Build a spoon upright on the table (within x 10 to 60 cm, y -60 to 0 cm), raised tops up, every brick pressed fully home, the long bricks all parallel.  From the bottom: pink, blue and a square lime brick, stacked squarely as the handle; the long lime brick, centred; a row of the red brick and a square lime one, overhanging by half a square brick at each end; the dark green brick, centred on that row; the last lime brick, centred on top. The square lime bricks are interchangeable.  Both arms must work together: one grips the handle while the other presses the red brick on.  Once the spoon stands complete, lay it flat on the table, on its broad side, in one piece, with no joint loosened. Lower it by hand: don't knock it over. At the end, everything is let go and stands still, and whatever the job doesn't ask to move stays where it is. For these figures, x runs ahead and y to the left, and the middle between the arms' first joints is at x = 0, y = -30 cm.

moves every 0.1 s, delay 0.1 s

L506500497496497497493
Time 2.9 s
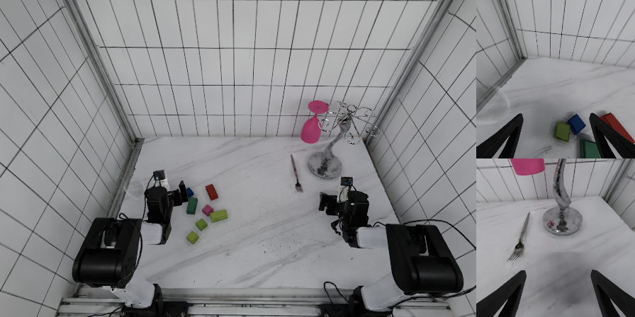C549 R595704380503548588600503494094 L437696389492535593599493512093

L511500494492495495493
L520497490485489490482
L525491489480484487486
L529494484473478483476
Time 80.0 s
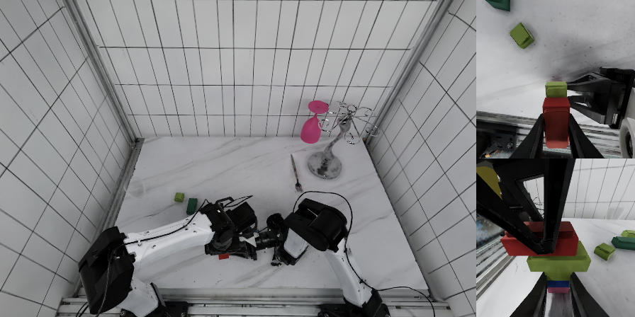C549 R491712332402510483483501599031 L489699328497599516599501514030

L500489503
L500495501
L499500500
L500502499
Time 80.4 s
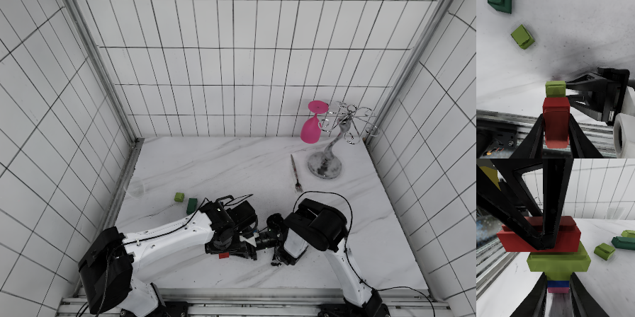C549 R491712332402510483483501599031 L490698329497599516599501514030

L501504499
L501505499
L501505499
L500503500
hold
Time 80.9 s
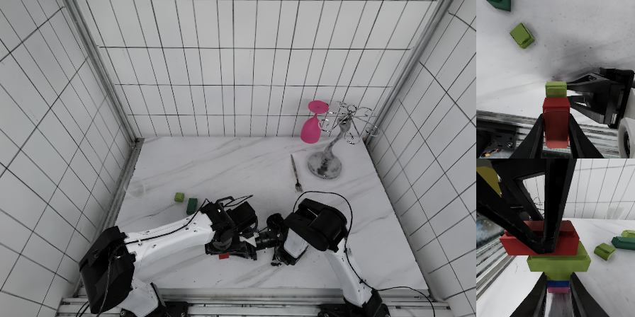C549 R491712332402510483483501599031 L489699328497599516599501514030

hold
hold
L500502500
L499504499499499501490
L499504499
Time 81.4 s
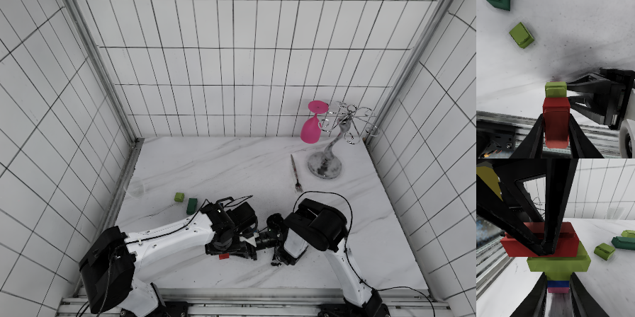C549 R491712332402510483483501599031 L489699328497599516599501515030

L499503500
L499506500
L500508500500500500490
L500512499
L499515499
L498515499
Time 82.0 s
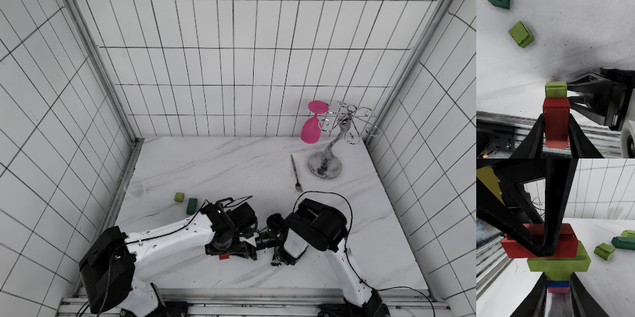C549 R491712332402510483483501599031 L490700328497599516599500515030

L499512499
L498511499
L498511499
L498511499
L498511499
L498511499
L498511499
L498511499
L498511499
L498511499
L498510499
L498511499
L498505499499500501507
L498500499
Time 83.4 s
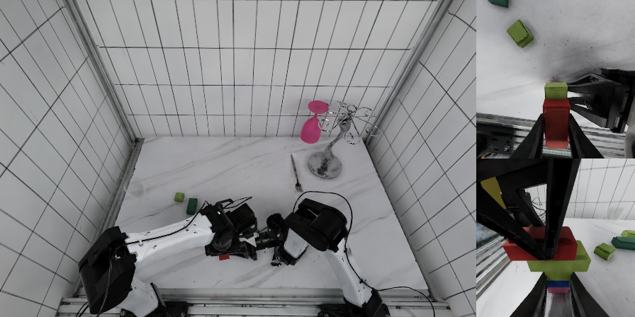C549 R491712332402510483483501599031 L489701328498599517599500515030

L498500499499500501514
L499500499500500501509
hold
hold
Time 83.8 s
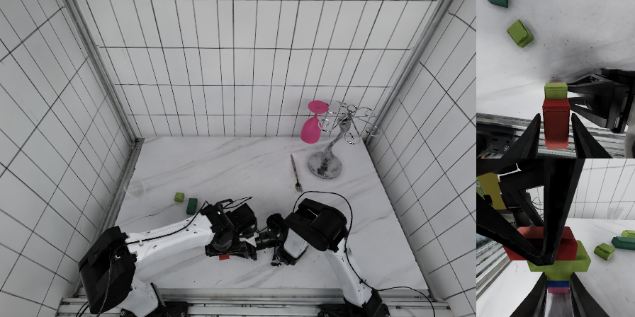C549 R491712332402510483483501599031 L490701328498599517599500515041

hold
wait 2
L499486500
L499472500
L500456501
